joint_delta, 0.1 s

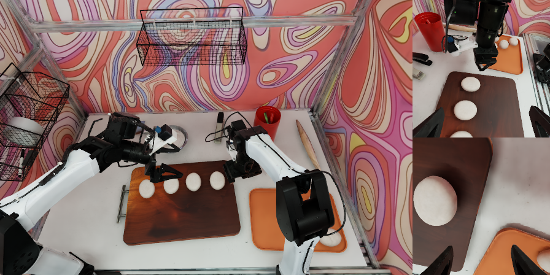R joints 20 106 85 -65 -2 -1, 332 -173 96, 4 6 -100, 36 -93 -4, 71. L joints -26 87 74 -34 47 31, 297 29 248, 11 -86 -50, -97 -20 12, 98. Camera -100 -99 854, 63 5 -78, 4 -100 -4

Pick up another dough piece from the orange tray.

R428436440519464265501 L500500500500500500501
